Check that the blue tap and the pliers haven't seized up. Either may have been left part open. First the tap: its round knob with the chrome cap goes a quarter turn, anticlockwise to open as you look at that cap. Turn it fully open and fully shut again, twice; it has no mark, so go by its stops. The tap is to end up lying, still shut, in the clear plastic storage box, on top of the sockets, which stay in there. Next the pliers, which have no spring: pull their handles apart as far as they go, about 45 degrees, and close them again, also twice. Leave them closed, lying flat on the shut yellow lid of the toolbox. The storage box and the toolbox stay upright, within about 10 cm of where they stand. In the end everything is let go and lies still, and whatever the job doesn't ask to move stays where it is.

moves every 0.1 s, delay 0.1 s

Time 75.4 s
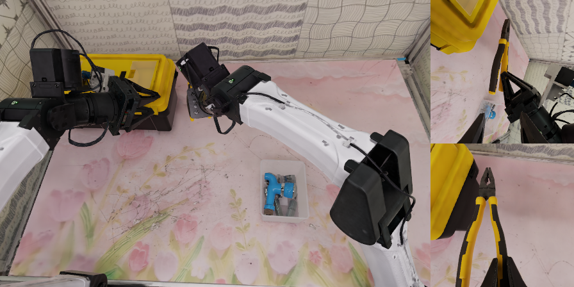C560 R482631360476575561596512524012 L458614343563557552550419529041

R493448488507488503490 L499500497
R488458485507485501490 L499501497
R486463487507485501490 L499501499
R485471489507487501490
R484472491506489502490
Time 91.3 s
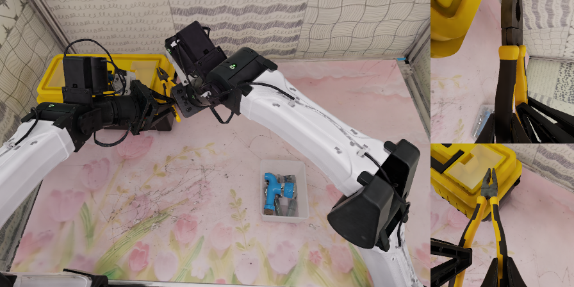C560 R475621352464575556585503552012 L466621347565556551551418526018

R491505501500509504490 L499503509501493504490
R491504502500507504490 L498503509501494504490
R492504502500507504490 L498503509501494504490
R492504502500507504490 L498503509501494504490
R492504502500506504490 L497503508501495504490
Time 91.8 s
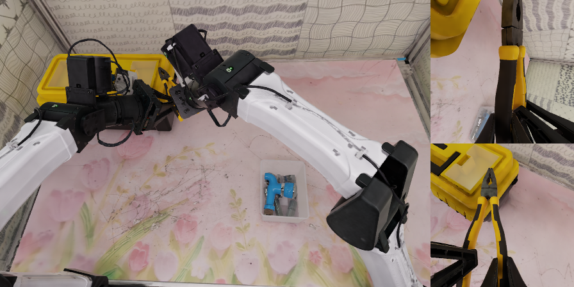C560 R475621352465575557587503549012 L467621347564556552551418526018

R492504502500505504490 L497503508501495504490
R493504503500504504490 L496503507501495503490
R493504503500504503490 L496503506501496502490
R494503502500502503490 L497502505500497501490
R495503501 L498502503
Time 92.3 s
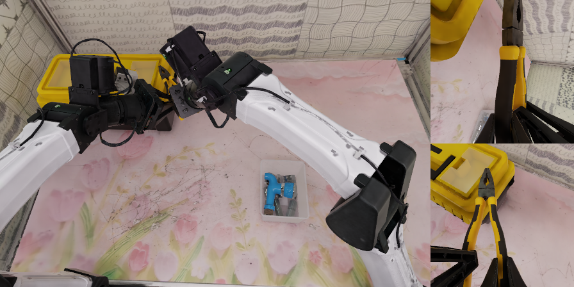C560 R474621353467574559589504546012 L466622348561557555553419526018

R496502500 L499501502
R497501500
R498501499
R498501499
hold
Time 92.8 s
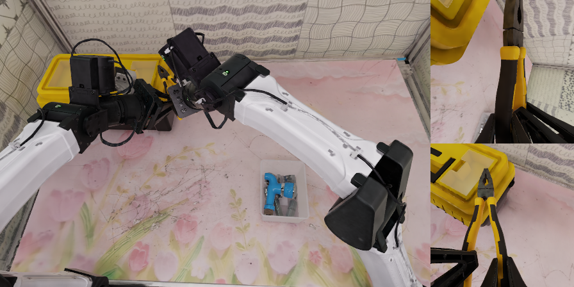C560 R474622354466573559589505545012 L466622349559558556553420527018

hold
R499500499
R499500498
R499499499
R499499499
R499499499
R499499498
R499499498499499500514 L502499500
R499499499499499500513 L502499500
R499500498500499500510
R504509494498496494500 L500497500504503503490
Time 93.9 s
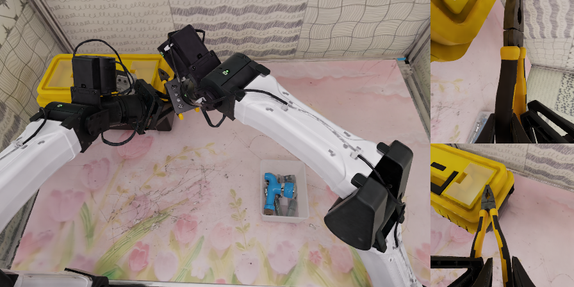C560 R472617356463568563590511541024 L466623349560558555549419533018

R507517491496495490500 L499495500505503504490
R508518491496495490500 L499495500505503504490
R511505488496496491500 L499496500505503504490
R512491486497497492500 L499496500504502503490
R514475483498498495500 L490490509503494502490
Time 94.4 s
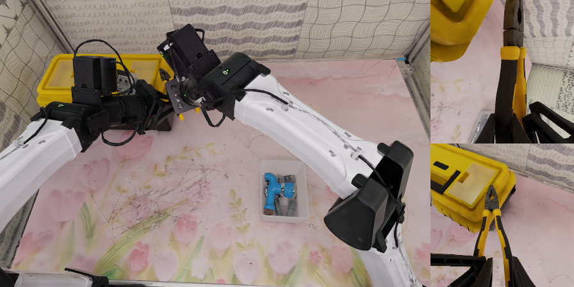C560 R473618354465572560590508543024 L466623349560558554552420529018

R514463482499499497500 L481485518503485500490
R519469479498499497500 L472482527502478500490
R523476477498500496500 L466478533503473499490
R521493482497500494500 L462477538503470498490
R518492486498501496500 L460483538502469498490
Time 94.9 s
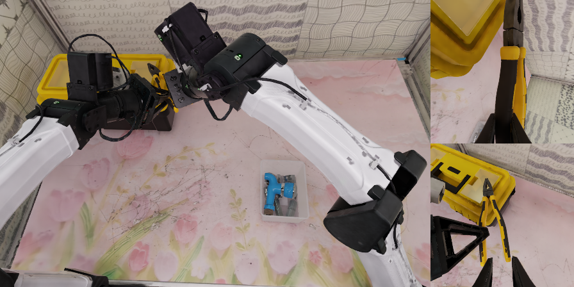C560 R476609348465573559589507545024 L460620355548558565547420537018

R514485491 L459491538501468498490
R512484493 L458495537500468499490
R512483494 L457496536501467499490
R512483494 L458494534501469499490
R510484496 L466493527502475499490
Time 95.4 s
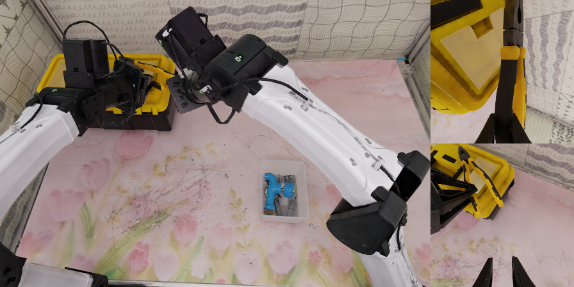C560 R477609346466574558589506545024 L449620366526560576533421551018

R507489498 L468493523502476500490
R503497500 L471495520502477501490
R500504501 L473495519502478501490
R499505502 L477496516502481501490
R498504502 L482499511502486500490
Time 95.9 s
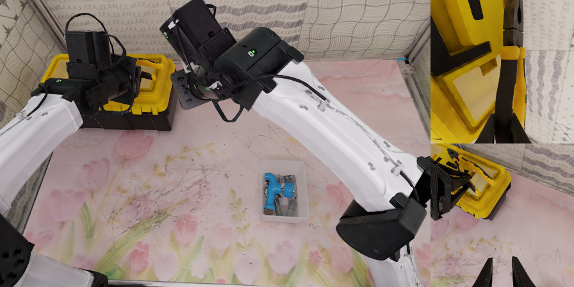C560 R480605345466573560589506544024 L442620372509560579523421557018

R498504502 L486501509502489500490
R498503502 L489503508502491500490
R497503502 L489506508502492500490
R497503502 L490510507501492500490
R498504502 L490512505501493500490
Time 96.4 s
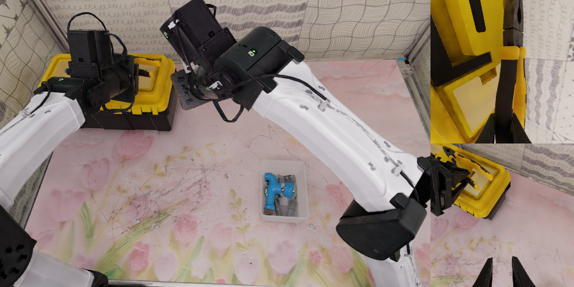C560 R480604345466572560589506544024 L441620374506559581521420556018

R498506502 L490512504500493501490
R498507501 L490511504500493501490
R498507501 L490508504500493501490
R499504501 L491507504500493500490
L491508503499494500490
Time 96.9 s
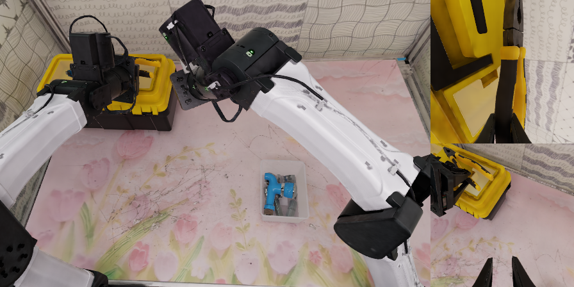C560 R479605346466573559589506544024 L440621374505558581520420556018

L491508503499494500490
L492507502499495500490
L494505501500496500490
L496501500
L497499501
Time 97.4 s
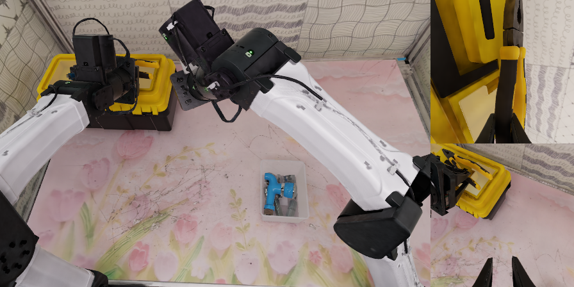C560 R479606346466573559589505544024 L439624375501559581518420558018

L498498501
hold
hold
hold
hold
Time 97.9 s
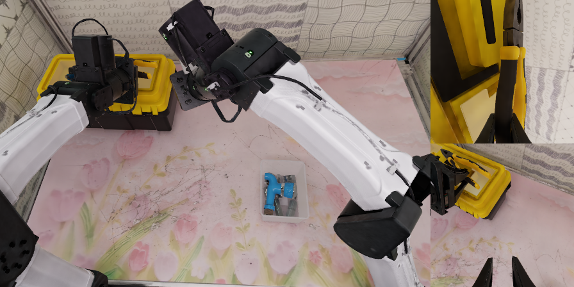C560 R479606346466573559589506544024 L438623375500559581517420558018

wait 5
L501503500
L501508500
L501509500
L501510499
L501508499499501501514
L501506499499501501512
L501506499499501501510
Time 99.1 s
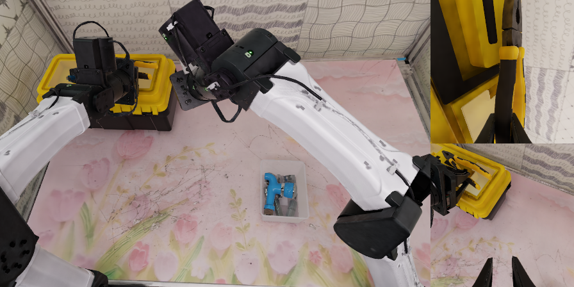C560 R479606346466573559589506544024 L438623376501557582517419556029

L501509497
L501511496496500501500
L501511495496500500500
L500496485496500500500
L500480476496500500500
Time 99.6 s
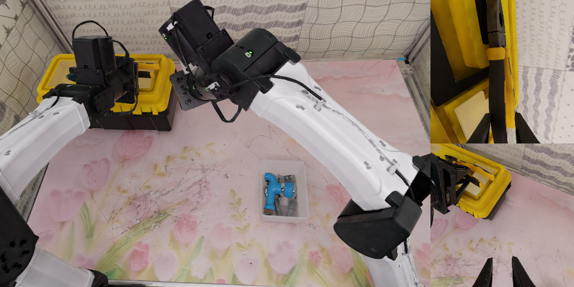C560 R479606346466573559589506544024 L438624376501557582517419556029

L499472469
L498469467
L498474470
L499488477
L500500479496500500500
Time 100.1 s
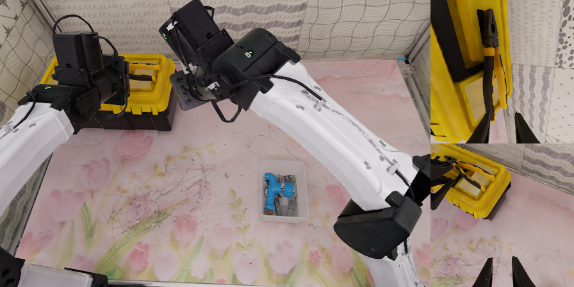C560 R479606346466573559589506544024 L436613367500555583517418554029

L500507480496500500500
L501506479496500500500
L501501481
L501498483
L501499483
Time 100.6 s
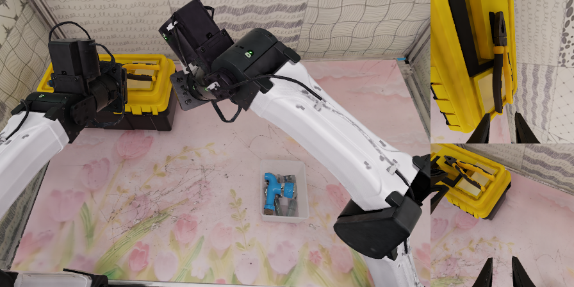C560 R479606346466573559589506544024 L436615363500557582518419556029

L500501482
L501501485
L501500488
L501500491
L501501492
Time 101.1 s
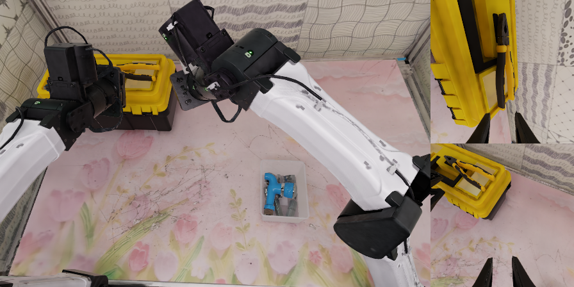C560 R479606346466573559589506544024 L436615360500557582518419556029

L501501492
L501501492
L501501493
L500500495
L500501497
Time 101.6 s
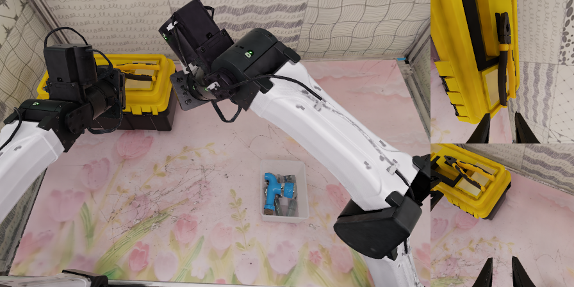C560 R479606346466573559589506544024 L436615359500558581518420557029

hold
hold
hold
hold
hold
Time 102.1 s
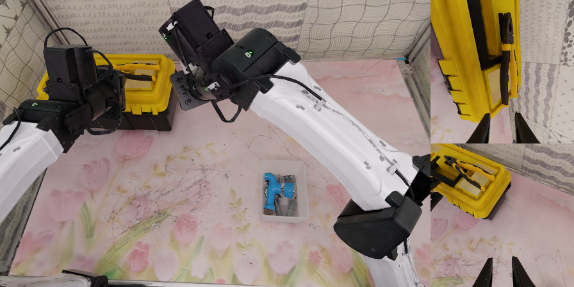C560 R479606346466573559589506544024 L436615358500559581517420558029

hold
hold
hold
hold
hold
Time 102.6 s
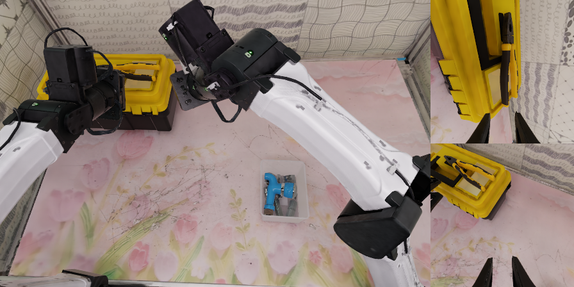C560 R479606346466573559589506544024 L436615358500559581517420558029

hold
hold
hold
hold
hold
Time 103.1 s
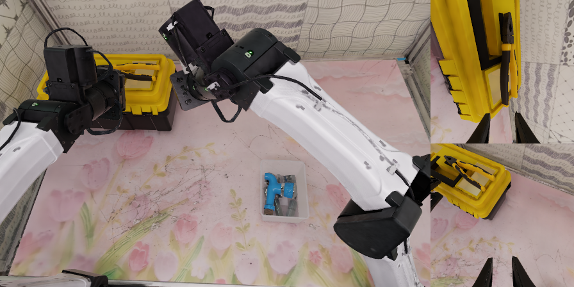C560 R479606346466573559589506544024 L436615358500559581517420558029

done
